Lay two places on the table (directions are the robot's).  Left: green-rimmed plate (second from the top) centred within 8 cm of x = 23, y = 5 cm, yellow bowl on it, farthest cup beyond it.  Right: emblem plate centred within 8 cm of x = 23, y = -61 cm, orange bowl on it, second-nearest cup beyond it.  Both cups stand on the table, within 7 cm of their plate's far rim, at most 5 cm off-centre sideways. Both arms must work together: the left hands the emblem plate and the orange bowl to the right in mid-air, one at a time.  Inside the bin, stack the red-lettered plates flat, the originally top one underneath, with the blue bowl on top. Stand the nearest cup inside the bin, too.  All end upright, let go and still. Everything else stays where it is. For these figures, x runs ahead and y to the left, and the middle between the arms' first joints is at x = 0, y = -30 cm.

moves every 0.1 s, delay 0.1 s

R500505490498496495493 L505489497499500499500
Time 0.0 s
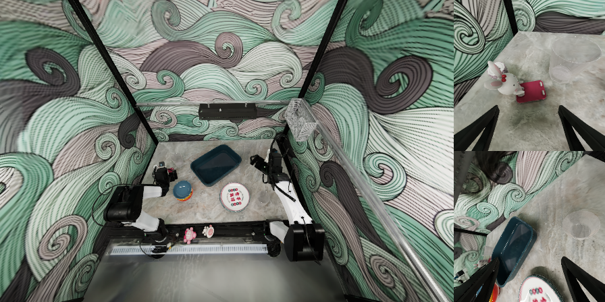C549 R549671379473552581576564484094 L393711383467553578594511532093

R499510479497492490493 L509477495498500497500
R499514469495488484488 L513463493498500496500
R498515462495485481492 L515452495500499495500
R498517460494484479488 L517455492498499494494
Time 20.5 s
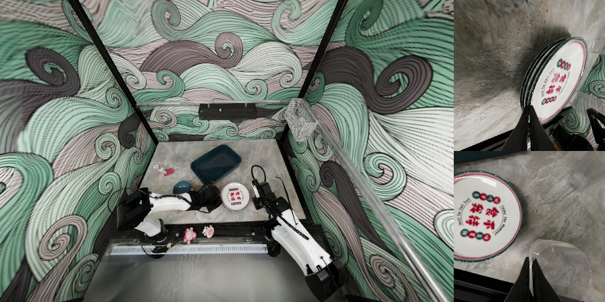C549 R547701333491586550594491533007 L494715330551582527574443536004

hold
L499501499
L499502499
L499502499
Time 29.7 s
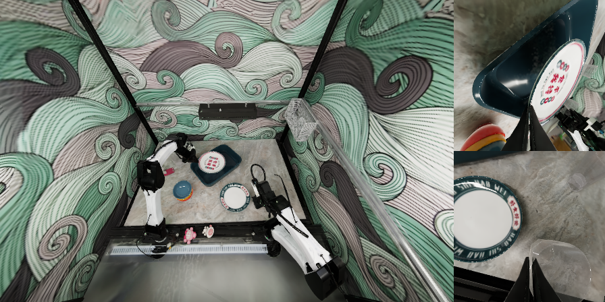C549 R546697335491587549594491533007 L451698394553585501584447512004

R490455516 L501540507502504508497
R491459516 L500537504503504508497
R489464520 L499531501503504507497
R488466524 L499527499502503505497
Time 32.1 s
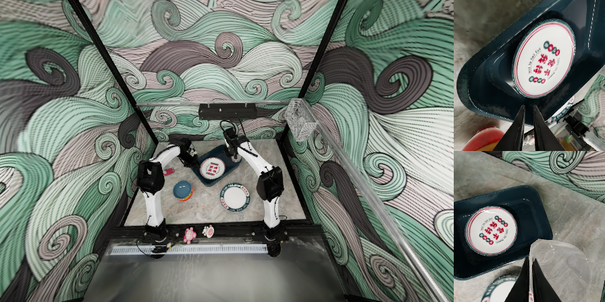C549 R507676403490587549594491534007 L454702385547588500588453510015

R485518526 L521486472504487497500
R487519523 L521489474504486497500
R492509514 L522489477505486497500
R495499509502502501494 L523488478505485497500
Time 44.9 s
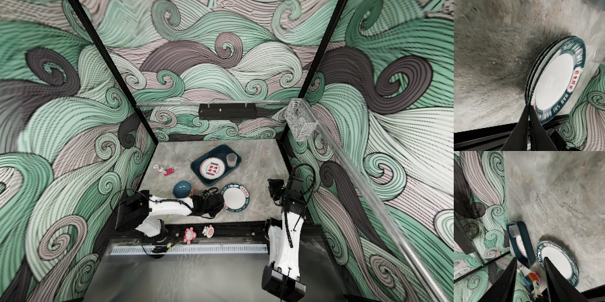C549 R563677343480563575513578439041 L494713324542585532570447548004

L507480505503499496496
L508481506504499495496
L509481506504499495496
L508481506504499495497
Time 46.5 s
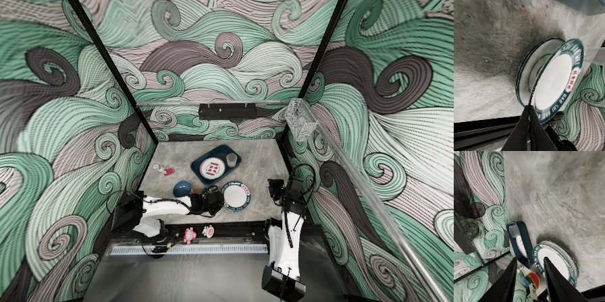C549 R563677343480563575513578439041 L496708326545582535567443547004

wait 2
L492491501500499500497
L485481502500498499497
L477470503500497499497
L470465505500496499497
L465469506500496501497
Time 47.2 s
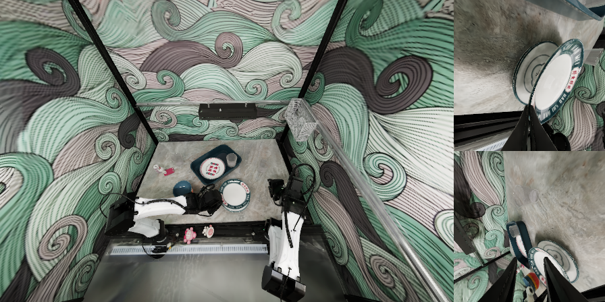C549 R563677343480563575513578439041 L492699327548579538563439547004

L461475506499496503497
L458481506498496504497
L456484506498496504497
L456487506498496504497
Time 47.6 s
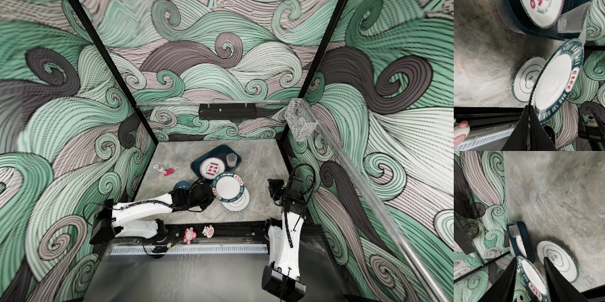C549 R563677343480563575513578439041 L482689331547577543559436550004

L456490505497496503497
L455495506497496503497
L455499506496496503497
L455504505496497503497
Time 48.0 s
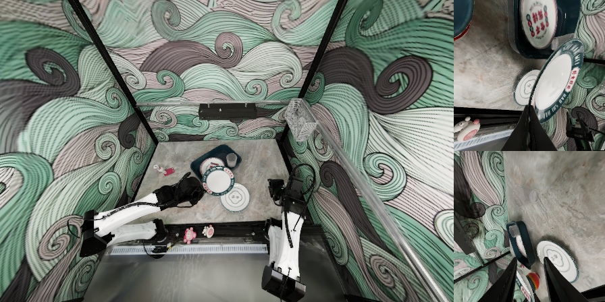C549 R563677343480563575513578439041 L468682337544575549553434553004

L456508504495497504497
L456512502494498504497
L457514500494498504497
L457515496494499503497
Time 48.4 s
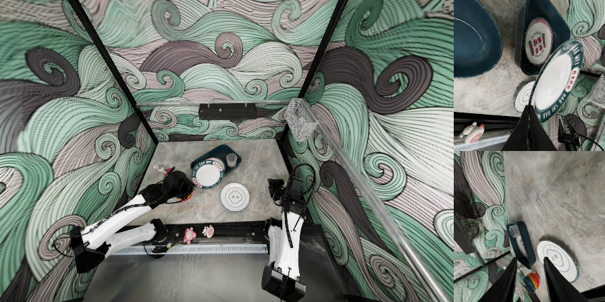C549 R563677343480563575513578439041 L454678342539574554548433557004

L458515493494499502497
L459515490493500501497
L461515488493500501497
L463516484493501501497
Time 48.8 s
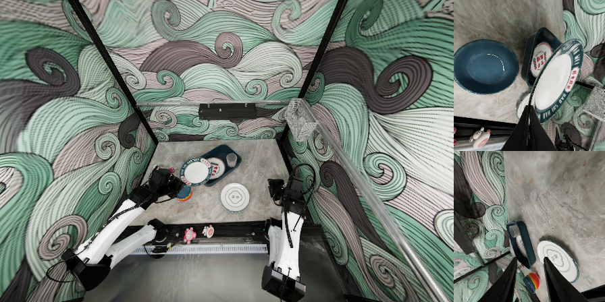C549 R563677343480563575513578439041 L437677344533574558542433561004

L465517481493501500497
L468518478492502499497
L471518477492503498497
L476518475492504497497
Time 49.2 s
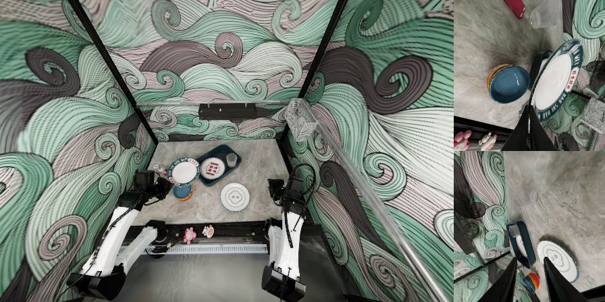C549 R563677343480563575513578439041 L421677342526575562538434565004

L480516474493505496497
L485515474494506495497
L488513475495507494497
L490510476496507493497
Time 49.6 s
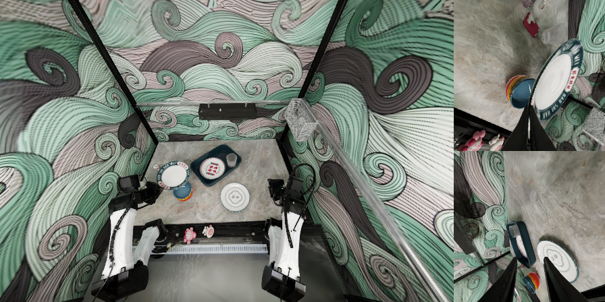C549 R563677343480563575513578439041 L409680336519577560535437570004

L491508478497507492497
L492506480499507491497
L492502482501507491497
L491500482502507491497
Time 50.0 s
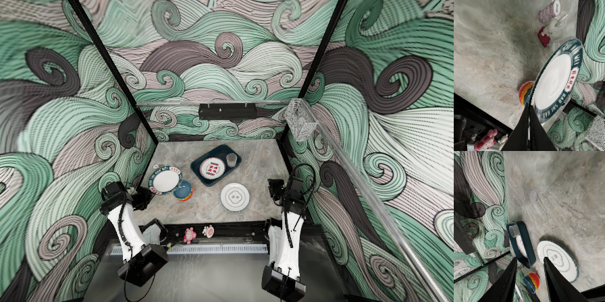C549 R563677343480563575513578439041 L398683330516580558531441574004

L490499483503506491497
L489501484504505490497
L490503485504504490497
L500501492505505490497
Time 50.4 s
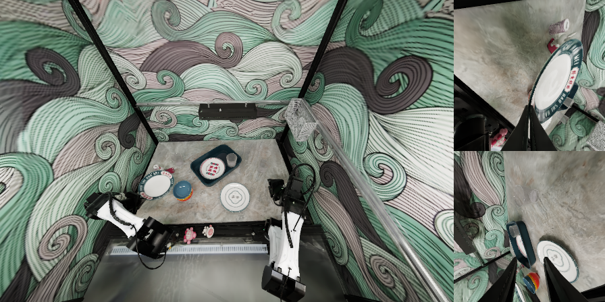C549 R563677343480563575513578439041 L387685323514582555530443577004

L504503495506504491497
L506506496505502491497
L504508495504500490497
L507509497504500488497
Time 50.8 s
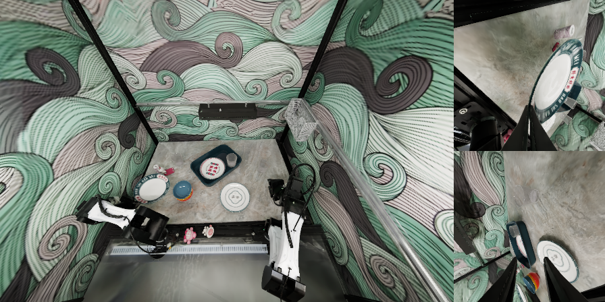C549 R563677343480563575513578439041 L381687320513582555531444577004

L510511498503500488497
L512511498503499489497
L515511499503499488497
L516512499503499487497
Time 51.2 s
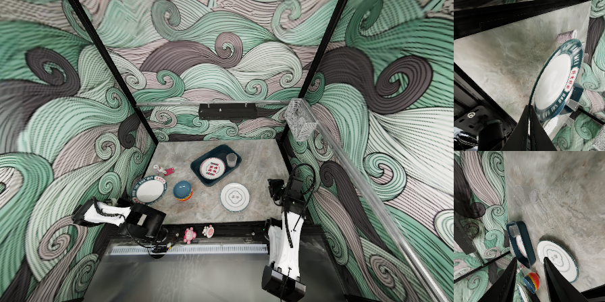C549 R563677343480563575513578439041 L378689318511583555532445577004

L517512500503499487497
L517513500503498487497
L517512500502498486497
L518510501503498486497
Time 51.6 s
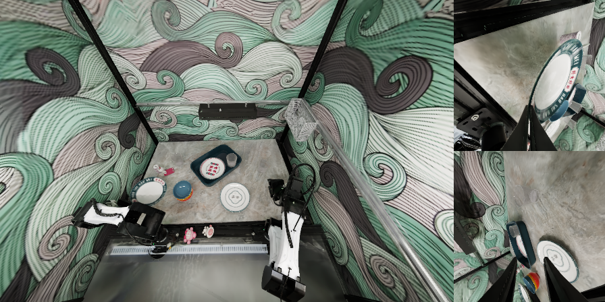C549 R563677343480563575513578439041 L377691317510584554532446578004

L520507502503499486497
L522505503504499486497
L523505504504499486497
L523505504504499486497
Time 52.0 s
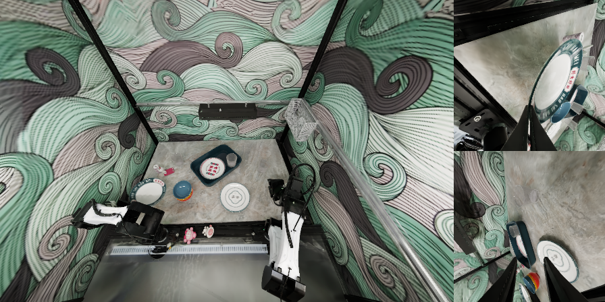C549 R563677343480563575513578439041 L376692317510584553532446578004

L523505504504499486497
L520502504504499487497
L516498504504499489497
L511497504504499492497
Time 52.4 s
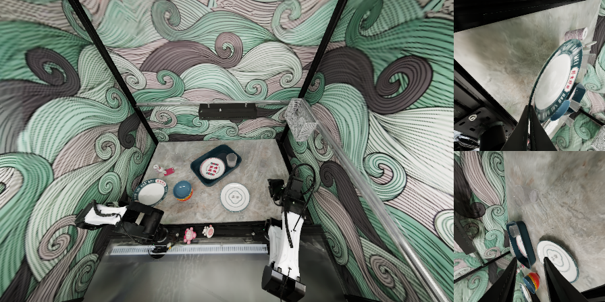C549 R563677343480563575513578439041 L379694317516582554528443578004

L508497503503499495497
L505499502
L503499501
hold
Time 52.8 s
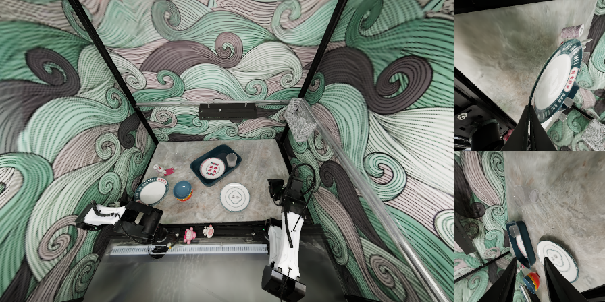C549 R563677343480563575513578439041 L381693318520580557524440576004

hold
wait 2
L499512499
L498523500
L498534500
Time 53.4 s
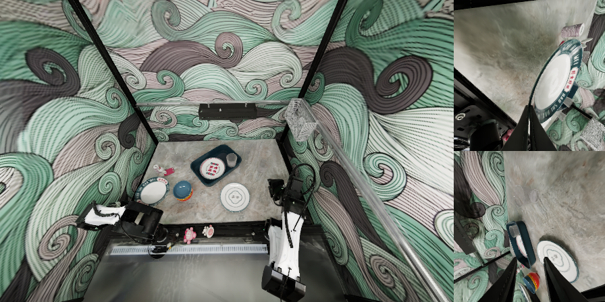C549 R563677343480563575513578439041 L383696318521580557523440576004

L494538500
L491539500499500504497
L489539501499500505497
L487535501499500506497
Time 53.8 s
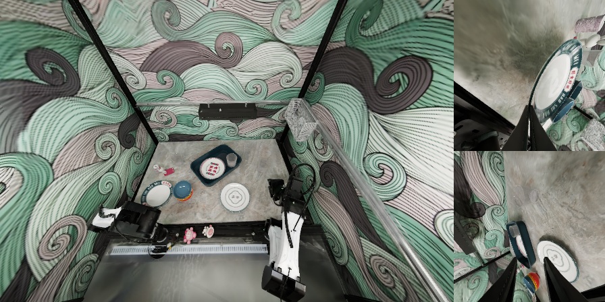C549 R563677343480563575513578439041 L384708318523579557521439576004

L487532500499501506497
L488525500499501506497
L489520500499501505497
L491512499499501505497
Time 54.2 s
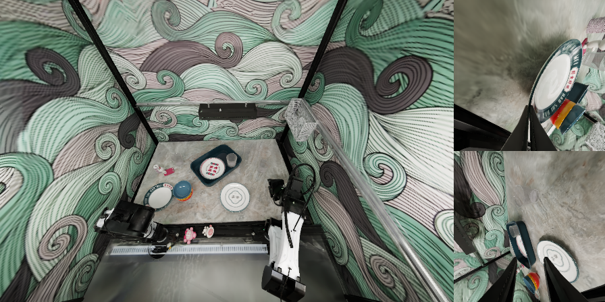C549 R563677343480563575513578439041 L383716318522579557522439576004

L492507499498501504497
L494504499498501504497
L496504498498501503497
L497504498498501502497
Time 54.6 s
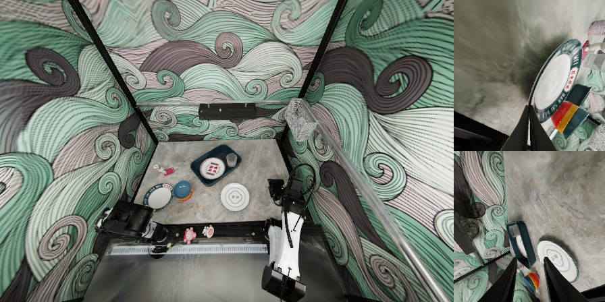C549 R563677343480563575513578439041 L382717318521579557523439576004

L497504498
L498503498498501502520
L499503498498501501520
L500503497498500501515
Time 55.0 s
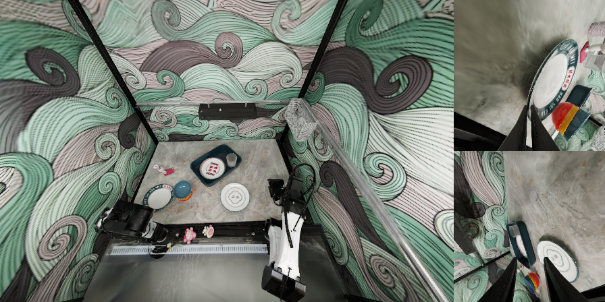C549 R563677343480563575513578439041 L381717318520580557523440576023

L500503497
L500502497
L499502498
L499501499
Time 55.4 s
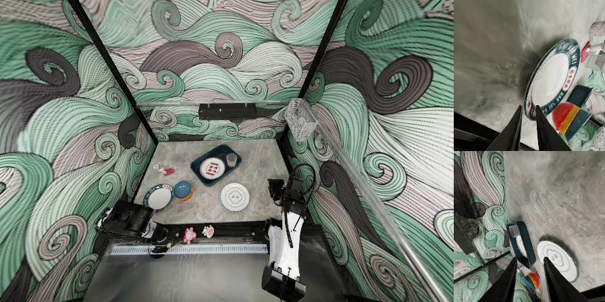C549 R563677343480563575513578439041 L382717318520580557524440577023

hold
L498487493
L496474487
L496462489
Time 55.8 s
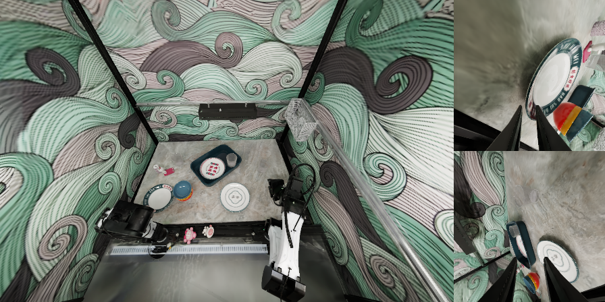C549 R563677343480563575513578439041 L381716316519581556523441577023

L497456494
L506454499501503498500
L512454500500503496500
L518454504500503496500
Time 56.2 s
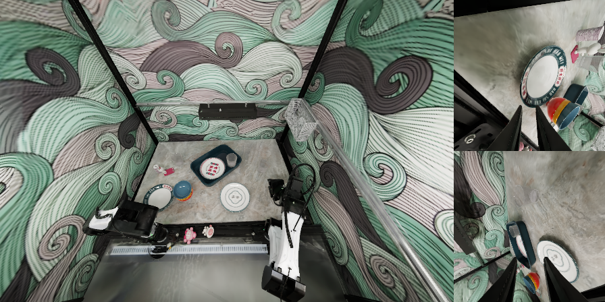C549 R563677343480563575513578439041 L379703315516581556526442577023

L523455508500504496500
L532462512500504495500
L536467515500503495500
L540476518500503494500
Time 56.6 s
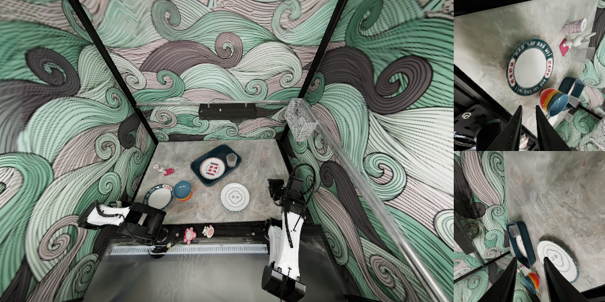C549 R563677343480563575513578439041 L386692318519582554532443576023

L540481520501502495500
L537487521501501495500
L534490521501499495500
L531495520501498494500
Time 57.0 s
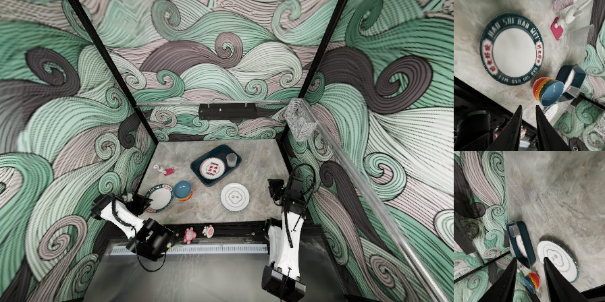C549 R563677343480563575513578439041 L400687324524582551541443572023

L526497520500497495500
L522498520500496496500
L520497521500496498500
L519497522501495499500
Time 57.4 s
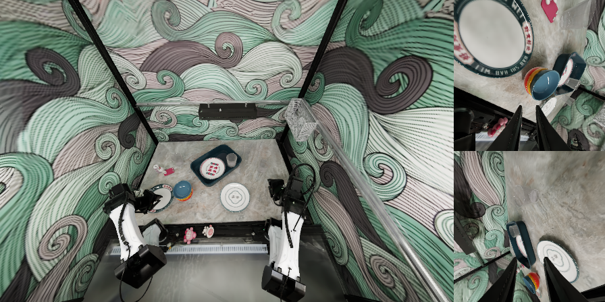C549 R563677343480563575513578439041 L411687328531582548543442569023

L519497524501495500500
L520496526502495500500
L521495529503495501500
L525495530503495500500
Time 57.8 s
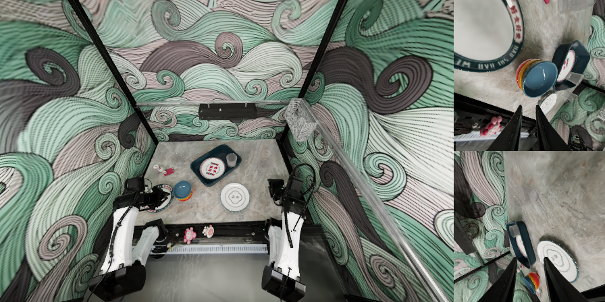C549 R563677343480563575513578439041 L421687332534583545548444568023

L528495531503496500500
L531495529504496500500
L534493527505497500500
L536490523506497499500
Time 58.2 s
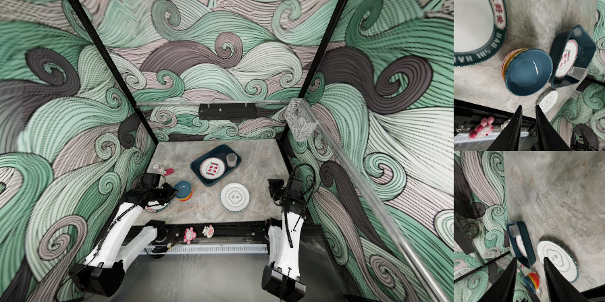C549 R563677343480563575513578439041 L433689335535584541553446566023

L538488520506498498500
L539486516507498498500
L541483513507498497500
L543480510508499496500
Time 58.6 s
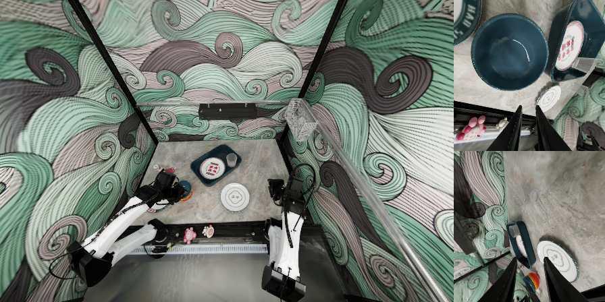C549 R563677343480563575513578439041 L445691335536586536559449563023

L543479508508498495500
L544480506508499495500
L545481504507499495500
L546480504507499495500
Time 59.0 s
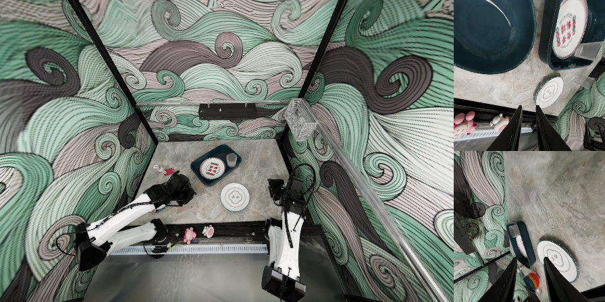C549 R563677343480563575513578439041 L458691331537587534564450558023

L547481503506499494500
L547481502506499494500
L548481501506500494500
L549483501505501494500
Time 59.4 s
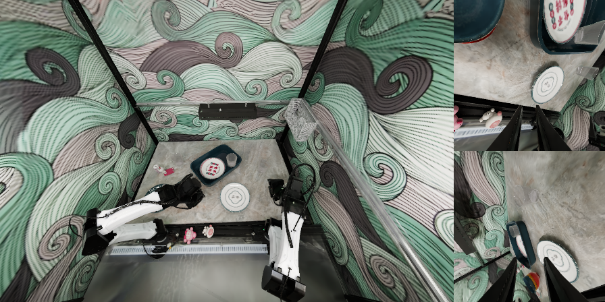C549 R563677343480563575513578439041 L471690328538587533568450554023

L550485500505501493500
L548493500505501493500
L548499499505501493500
L542508501504500493500
